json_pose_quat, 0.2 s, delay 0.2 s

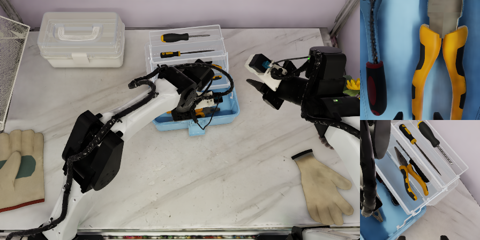R 396 -187 236, 63 57 -53, 77 -51 37, 29. L 400 -6 49, 28 0 -96, -95 -14 -27, 21. Camera 1 4 855, 41 0 -91, 0 -100 0
{"right": {"position": [0.396, -0.187, 0.236], "rotation": [0.067, -0.726, -0.489, -0.479], "gripper": 0.029}, "left": {"position": [0.400, -0.006, 0.049], "rotation": [0.091, -0.747, 0.650, -0.106], "gripper": 0.021}}

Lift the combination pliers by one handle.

{"right": {"gripper": 0.031}, "left": {"position": [0.400, -0.003, 0.044], "rotation": [0.100, -0.744, 0.653, -0.101], "gripper": 0.020}}
